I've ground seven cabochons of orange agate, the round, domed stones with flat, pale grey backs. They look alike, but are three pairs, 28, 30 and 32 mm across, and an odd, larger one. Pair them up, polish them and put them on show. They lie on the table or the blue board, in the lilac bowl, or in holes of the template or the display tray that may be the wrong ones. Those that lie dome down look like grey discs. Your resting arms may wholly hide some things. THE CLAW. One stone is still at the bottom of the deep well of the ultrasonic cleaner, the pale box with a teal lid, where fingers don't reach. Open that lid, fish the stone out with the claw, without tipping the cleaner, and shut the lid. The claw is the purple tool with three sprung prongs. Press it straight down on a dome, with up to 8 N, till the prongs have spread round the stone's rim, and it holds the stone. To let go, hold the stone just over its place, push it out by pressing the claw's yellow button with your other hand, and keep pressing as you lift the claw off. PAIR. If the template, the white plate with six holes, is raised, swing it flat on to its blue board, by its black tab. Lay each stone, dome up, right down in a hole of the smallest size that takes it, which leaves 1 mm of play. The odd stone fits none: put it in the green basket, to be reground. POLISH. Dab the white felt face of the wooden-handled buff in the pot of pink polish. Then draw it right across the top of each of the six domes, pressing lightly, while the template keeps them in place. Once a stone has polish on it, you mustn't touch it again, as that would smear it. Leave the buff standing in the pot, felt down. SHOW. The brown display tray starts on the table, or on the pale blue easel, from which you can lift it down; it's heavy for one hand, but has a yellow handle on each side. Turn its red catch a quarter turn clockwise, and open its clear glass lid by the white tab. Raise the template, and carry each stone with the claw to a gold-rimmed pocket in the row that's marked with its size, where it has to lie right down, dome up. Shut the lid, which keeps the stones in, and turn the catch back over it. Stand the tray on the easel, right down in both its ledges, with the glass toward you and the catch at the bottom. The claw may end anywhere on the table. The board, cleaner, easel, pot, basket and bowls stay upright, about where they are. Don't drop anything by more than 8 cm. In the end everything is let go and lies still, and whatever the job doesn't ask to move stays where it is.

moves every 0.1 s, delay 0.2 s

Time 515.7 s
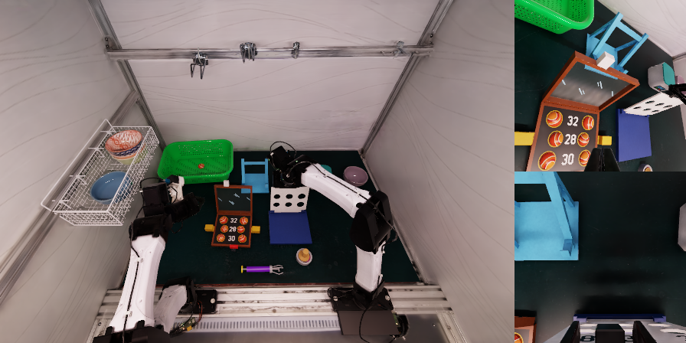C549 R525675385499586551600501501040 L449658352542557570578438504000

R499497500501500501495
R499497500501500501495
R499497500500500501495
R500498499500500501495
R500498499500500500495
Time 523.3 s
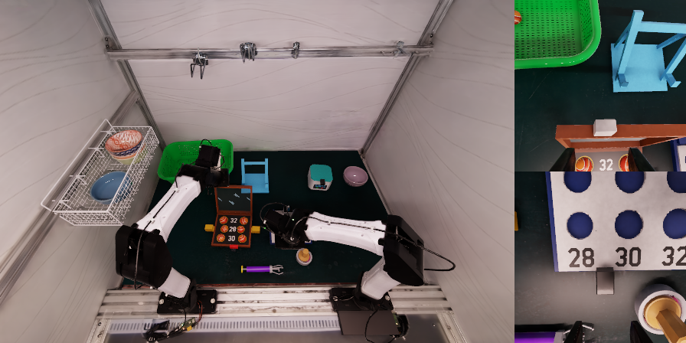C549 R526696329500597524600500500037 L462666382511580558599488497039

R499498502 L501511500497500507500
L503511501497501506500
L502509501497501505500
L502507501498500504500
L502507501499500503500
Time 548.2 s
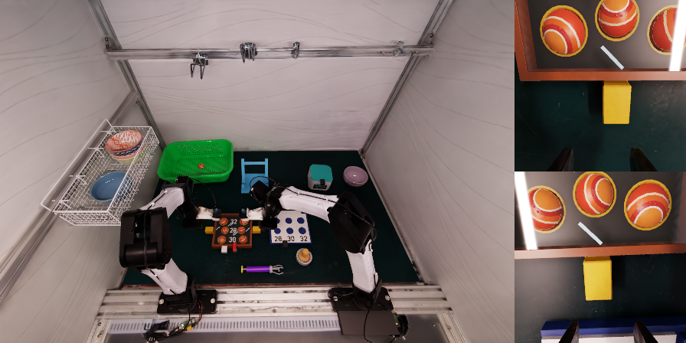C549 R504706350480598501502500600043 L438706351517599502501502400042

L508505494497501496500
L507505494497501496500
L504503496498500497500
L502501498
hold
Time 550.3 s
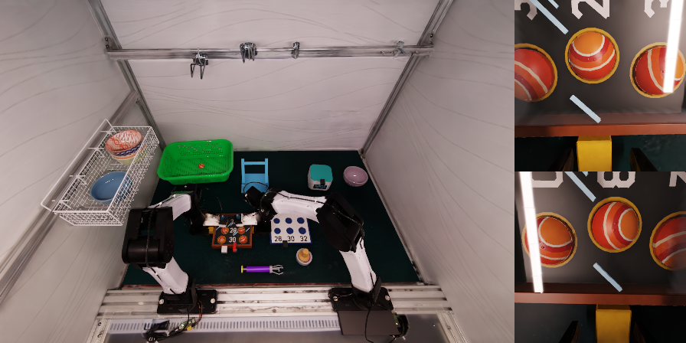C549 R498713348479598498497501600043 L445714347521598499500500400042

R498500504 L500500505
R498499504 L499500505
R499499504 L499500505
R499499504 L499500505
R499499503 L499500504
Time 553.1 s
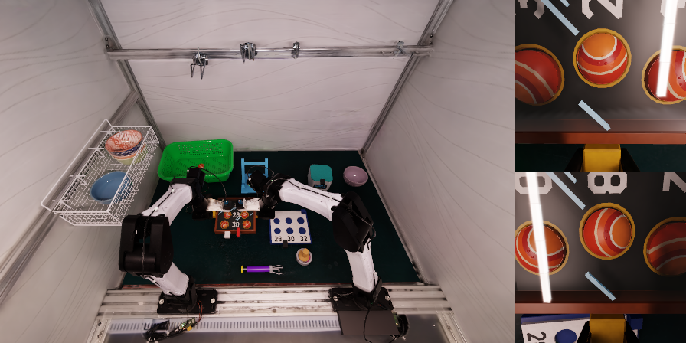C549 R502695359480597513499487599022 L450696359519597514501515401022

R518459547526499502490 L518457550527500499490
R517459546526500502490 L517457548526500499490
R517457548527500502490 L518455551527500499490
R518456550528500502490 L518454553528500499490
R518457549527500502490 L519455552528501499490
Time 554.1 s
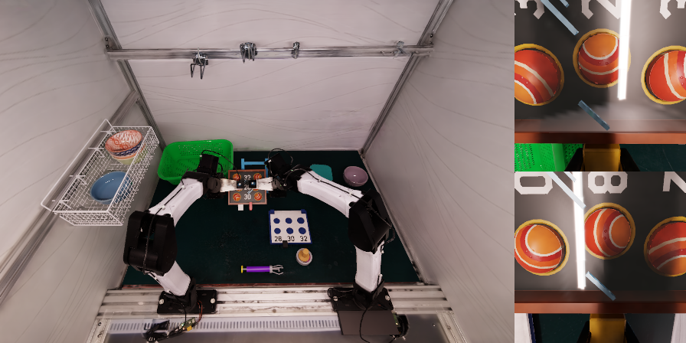C549 R514682387478583552498446584022 L462682386517582554502555416022

R517454549530501501490 L518454555531502499490
R513460545529501502490 L514460551529502499490
R509465541527501502490 L509464546528502499490
R505469538526501502490 L506468542526502499490
R503471532523500502490 L504470535523501499490
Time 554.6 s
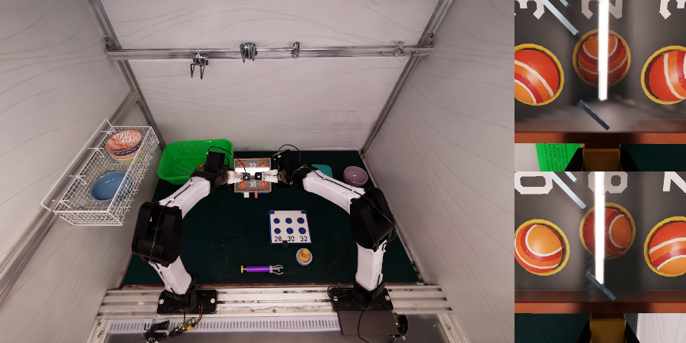C549 R519679399478572566498432573022 L467680399518571568502569428022

R500475528520499502490 L503474529520501499490
R498478525518499502490 L501477525518501499490
R498479523517499502490 L501478523517501499490
R498479522516499502490 L501478522517501499490
R498478522516500502490 L500477522517501499490
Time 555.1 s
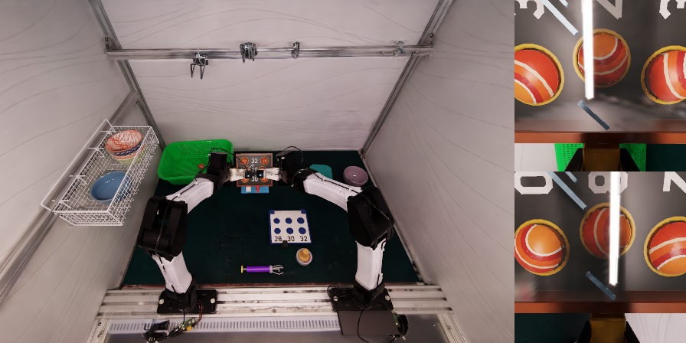C549 R520680407479562575499423564022 L468681407518561577501578437022

R498477522516500502490 L500476522517501500490
R499477520516500502490 L501475521516501500490
R500475517515500503490 L501473518515501500490
R500474515513500502490 L501472515514501500490
R500473514513500502490 L500471513513501500490
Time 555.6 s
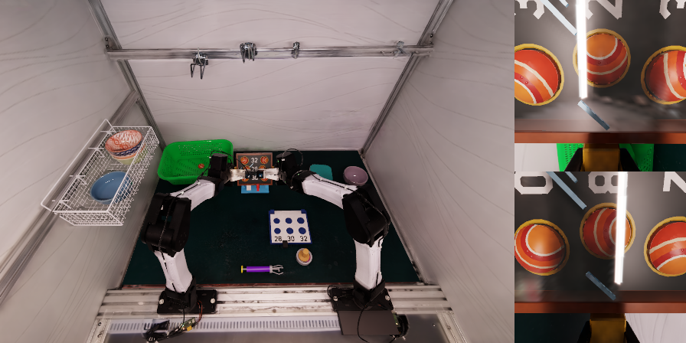C549 R520682410479559578499420560022 L468683410518558580501581441022

R500473513512500502490 L500472513512501500490
R500474513512500502490 L500472513512501500490
R500474512511500502490 L500473512512501500490
R499476511511500502490 L500474511511501500490
R499479508509500502490 L501478509509501499490
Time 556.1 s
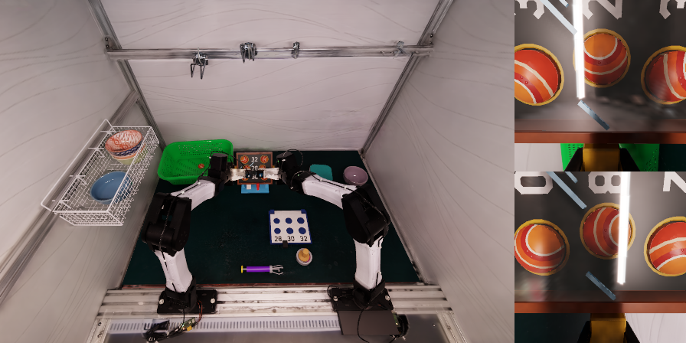C549 R520681411479556580499418557022 L468681411518555582501583444022

R498483506507500502490 L501482507507501499490
R498487503504499502490 L501486504505501499490
R499490501503499501490 L502489502503501499490
R499493500 L502492501
R498494499 L502493500
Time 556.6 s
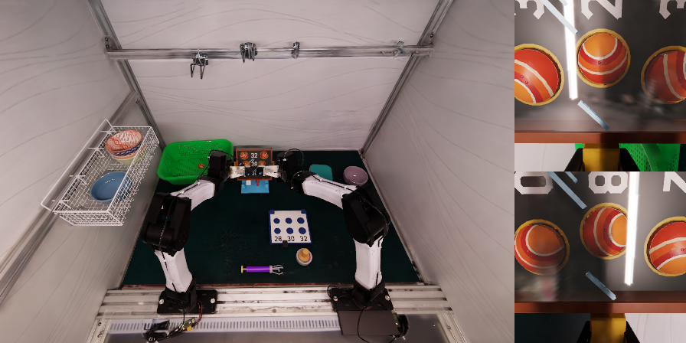C549 R520677413479551584499414552022 L468678413518550585501586449022

R499494499 L502494500
R499494499 L502494500
R499495499 L502494500
R499495499 L502494500
R500495499 L502494500
R500496499 L502495499
R499498499 L502497499
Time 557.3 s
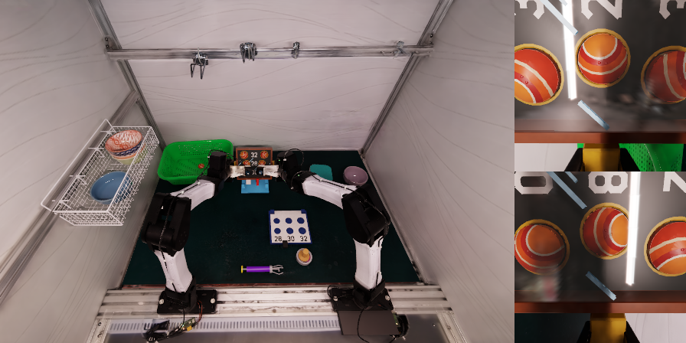C549 R520676413479549584499414550022 L468677413518548586501587451022

hold
R499502499 L501502499
R499503499 L501502499
R499503499 L501502499
R499503499 L501502499
R500502499 L501502499
R499503499 L501502499
R499502499 L501502499
R499502499
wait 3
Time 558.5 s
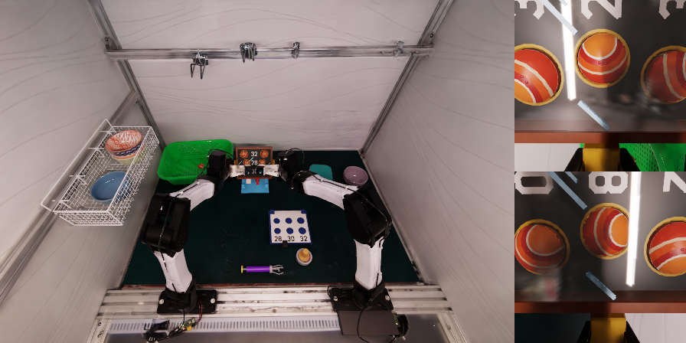C549 R520676413478549584499414550022 L468676413519548586501587451022

R500511505 L501510505
R499520509 L501519509
R498520509 L501520509
R498527509 L501527509
R497531507 L500530507
R497529506 L499528506
R496529504 L498528502
R495528502 L498528500
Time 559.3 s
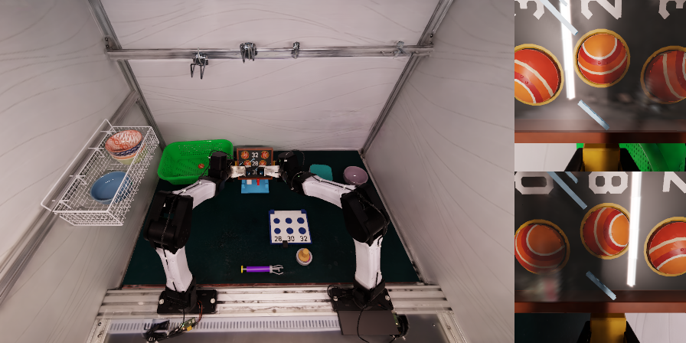C549 R521679414479549585499413550022 L469680415520548585500587451022

R495525502 L497525500
R496525502 L497525500
R497525502 L498525500
R497526503 L498526500
R498527503 L497527500
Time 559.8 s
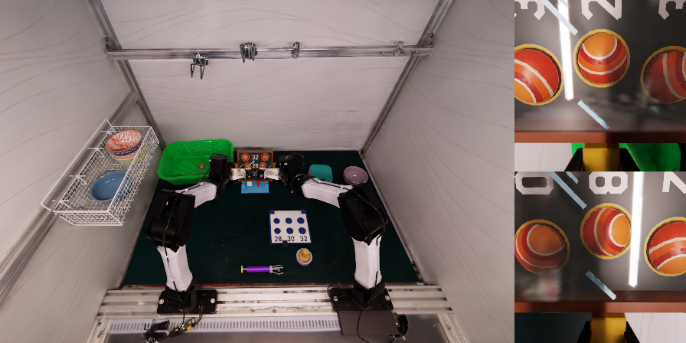C549 R521682414478548585499413549022 L469683415520548586500587451022

R498526504 L497526501
R498525505 L497525502
R498523504 L497523502
R497521504 L497521501
R497519503 L497519500
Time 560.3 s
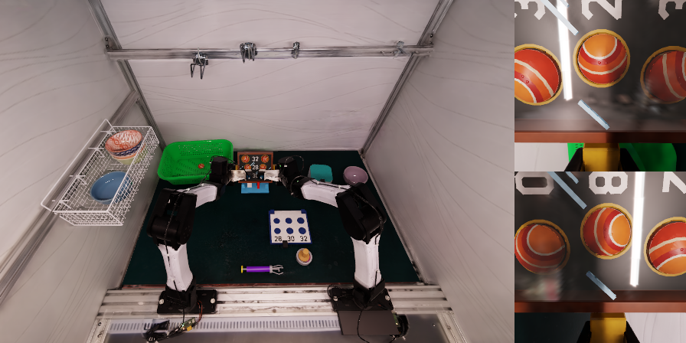C549 R521685414478548585499413549022 L469685415520548586500587451022

R498518503 L497519500
R498518503 L497519500
R498519503 L497519500
R498517502 L498517499
R500511501 L499511499
R501503501 L500503500
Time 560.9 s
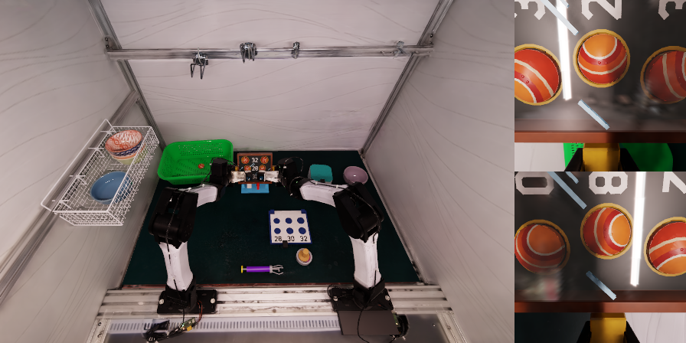C549 R520689415478549584499413550022 L468690415520548585501587451022

hold
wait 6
R501500501500501501524 L499499500500500501524
R501500501500501501524 L499499500500500501524
R500500500499501501521 L499500500500499501521
R502506497497501499500 L497505498497498502500
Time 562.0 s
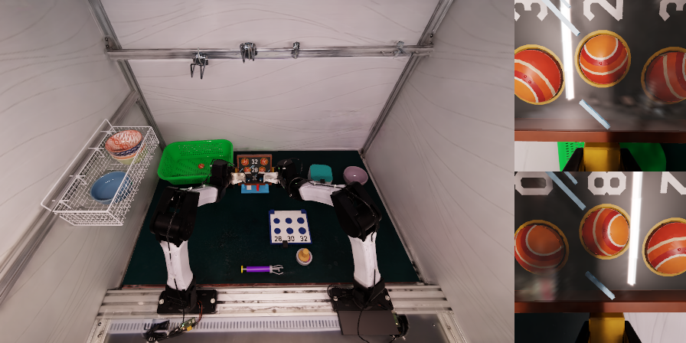C549 R520688416477547585500412548044 L469689415521546586502588453044

R503509496496501498500 L495508497496498502500
R503509497496500497500 L495508497496498502500
R503509497496500497500 L495507497497498502500
R510502489497500497500 L490501489497498502500
R514496483 L485495483
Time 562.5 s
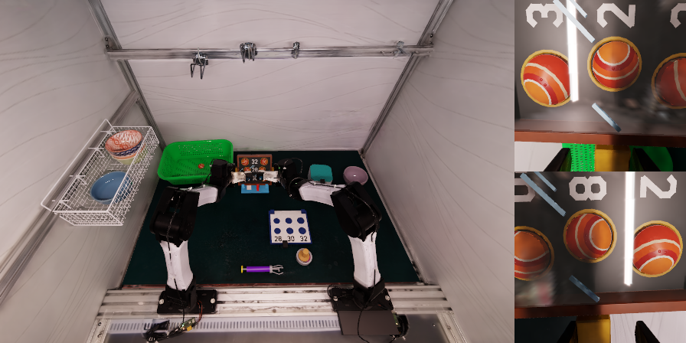C549 R520689415477547585501413549045 L469689415521546586502588452045

R514493483 L486493482
R513470483 L485476483
R512449486 L485464484
R511455488 L489472486
R508470492 L493484490
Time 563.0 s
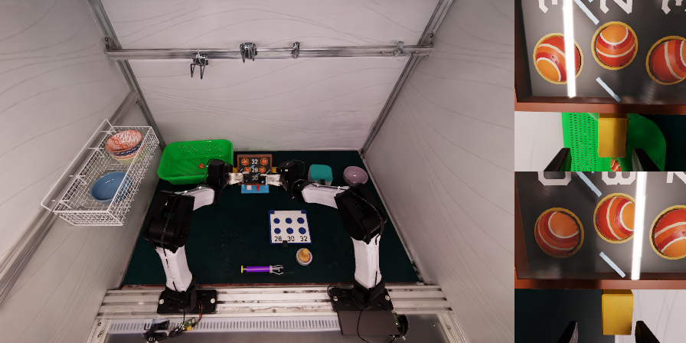C549 R523688411478551583499415552045 L466685411519547586502587451045

R505490495 L497500495498502501500
R503501496 L498507497497502501500
R503500496 L498505498
R502498497 L498504499
R502497498 L499503499
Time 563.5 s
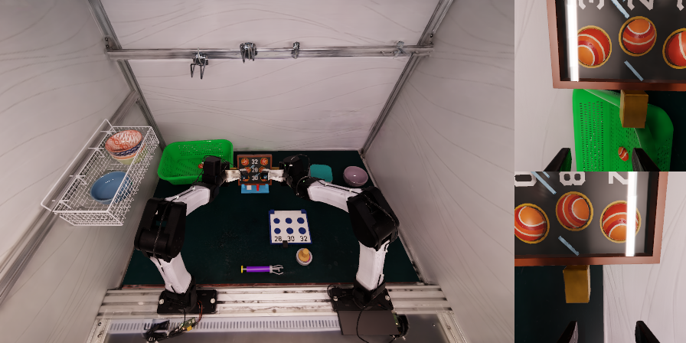C549 R525679409478549584500414551045 L464678409519547586502587451045

R502497498 L500502499
R502497498 L500502499
R501496498 L500502499
R500495499 L499502500
R499496500 L500502500
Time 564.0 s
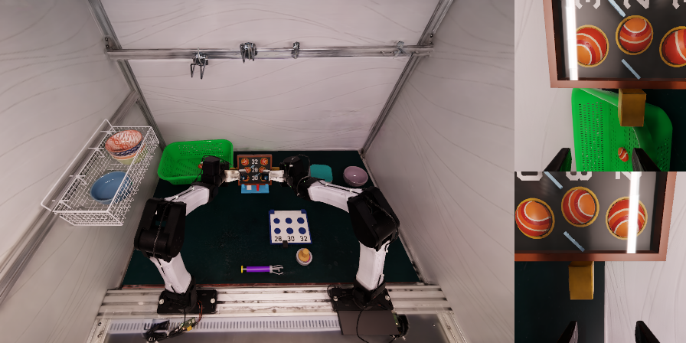C549 R525680409478550584499414551045 L464678408520548586501587451045

L499502500
L500502500
L500502500
hold
hold
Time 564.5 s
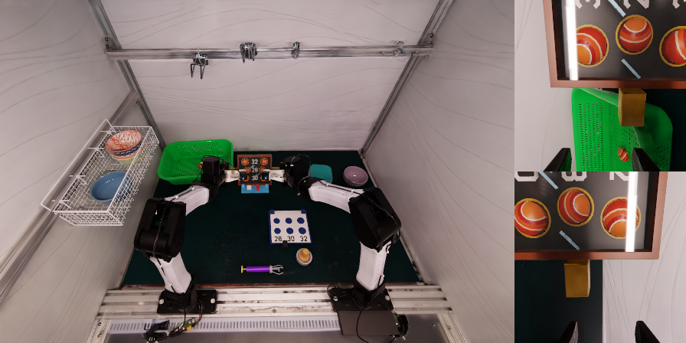C549 R525679409478549584499414550045 L464678408520548586501587451045

hold
hold
hold
hold
hold
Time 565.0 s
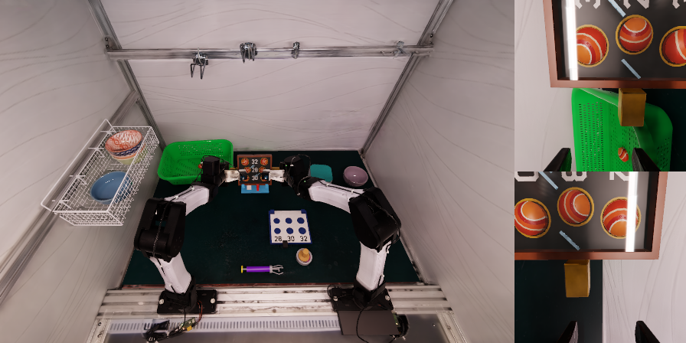C549 R525679409478549584499414550045 L464678408520548586501587451045

hold
hold
hold
hold
hold
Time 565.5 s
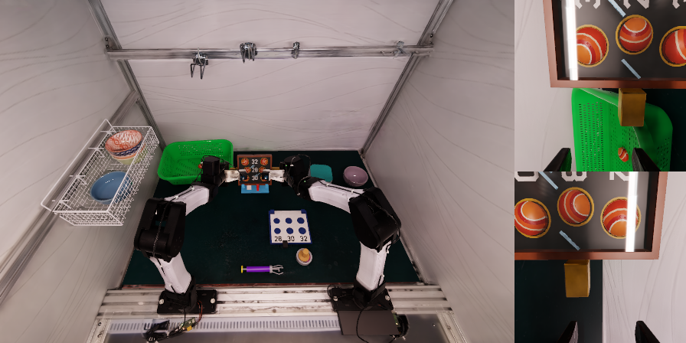C549 R525679409478549584499414550045 L464678408520548586501587451045

done
